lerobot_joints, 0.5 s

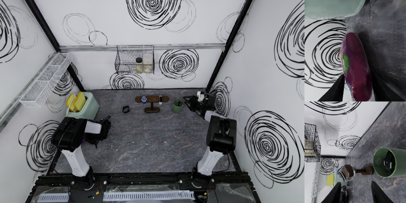R joints -16 104 60 14 -55 54, 473 -295 170, 71 64 -28, -6 -34 -94, 50. L joints -9 108 42 -28 -66 -3, 269 420 30, 11 90 -42, -6 -41 -91, 45. Camera -137 -53 882, 65 -1 -76, -2 -100 0
{"right_j1.pos": -16.4, "right_j2.pos": 103.8, "right_j3.pos": 60.2, "right_j4.pos": 14.5, "right_j5.pos": -55.0, "right_j6.pos": 53.5, "right_grip.pos": 54, "left_j1.pos": -9.1, "left_j2.pos": 108.0, "left_j3.pos": 42.1, "left_j4.pos": -27.6, "left_j5.pos": -65.6, "left_j6.pos": -3.4, "left_grip.pos": 48}

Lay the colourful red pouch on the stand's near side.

{"right_j1.pos": -18.5, "right_j2.pos": 97.7, "right_j3.pos": 58.0, "right_j4.pos": 5.4, "right_j5.pos": -57.3, "right_j6.pos": 51.3, "right_grip.pos": 80, "left_j1.pos": -9.1, "left_j2.pos": 108.0, "left_j3.pos": 42.1, "left_j4.pos": -27.6, "left_j5.pos": -65.7, "left_j6.pos": -3.6, "left_grip.pos": 47}
